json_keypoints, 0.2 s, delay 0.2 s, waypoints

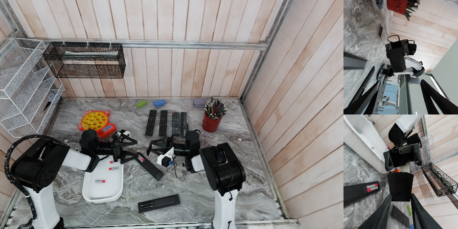R 352 -30 121, 11 99 -6, 47 0 88, 40. L 322 45 143, 0 -100 0, 26 0 97, 81. Camera -86 -97 879, 64 -1 -77, 2 -100 3
{"right": {"points": [337.9, -149.4, 127.9, 337.6, -30.4, 94.3, 365.5, -30.4, 147.1]}, "left": {"points": [322.5, 165.4, 143.3, 335.3, 45.3, 192.1, 309.0, 45.5, 94.3]}}

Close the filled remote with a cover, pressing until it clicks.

{"right": {"points": [345.9, -133.3, 138.4, 340.4, -13.2, 112.0, 355.5, -13.4, 164.3]}, "left": {"points": [322.5, 165.7, 144.0, 335.9, 45.4, 192.8, 309.2, 45.9, 93.9]}}
